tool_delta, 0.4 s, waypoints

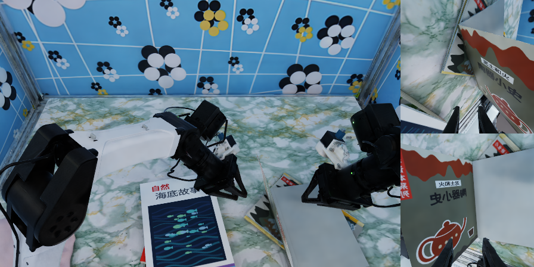R 234 546 329, -40 90 19, 92 40 4, 35. L 89 606 379, 67 72 -20, 69 -70 -18, 24. Camera 716, 0 73 68, 100 0 0

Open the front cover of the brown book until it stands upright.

R513519489493503496501 L500498503501500500501
